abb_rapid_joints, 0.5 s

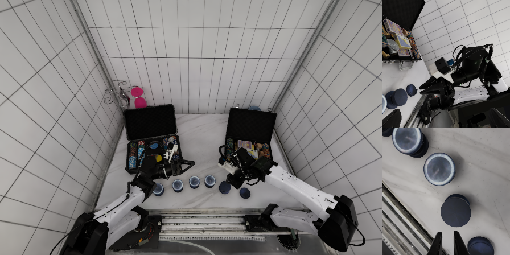R joints 39 67 50 -55 -12 -6, 167 -128 128, 10 34 -94, 73 -67 -16, 14. L joints -25 56 19 36 50 -67, 200 64 241, 24 -97 -1, -37 -10 92, 93. Camera -122 66 892, 64 -1 -77, -1 -100 0
T_ROB_R: MoveAbsJ [38.8,67.2,50.4,-55.4,-12.2,-6.1], vmax, fine, tool0;
T_ROB_R: g_MoveTo 13.7;
T_ROB_L: MoveAbsJ [-25.3,56.0,18.7,36.1,50.1,-67.2], vmax, fine, tool0;
T_ROB_L: g_MoveTo 92.6;

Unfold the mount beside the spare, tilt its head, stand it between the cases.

T_ROB_R: MoveAbsJ [44.0,79.8,57.8,-62.3,-3.1,-2.8], vmax, fine, tool0;
T_ROB_R: g_MoveTo 92.0;
T_ROB_L: MoveAbsJ [-28.7,60.0,17.5,46.9,50.5,-74.3], vmax, fine, tool0;
